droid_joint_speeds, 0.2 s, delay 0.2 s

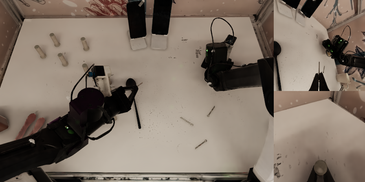R joints 10 123 58 27 34 24, 499 -306 25, 74 -43 -51, -50 -86 1, 13. L joints -43 74 24 33 0 -58, 281 44 164, 70 -65 -31, -16 -57 81, 2. Camera 9 30 700, 44 1 -90, 1 -100 -1

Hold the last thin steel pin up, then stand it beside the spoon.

[0.53, -0.46, -0.46, -0.08, 0.17, 0.15, 1.00, 0.00, 0.00, 0.00, 0.00, 0.00, 0.00, 1.00]
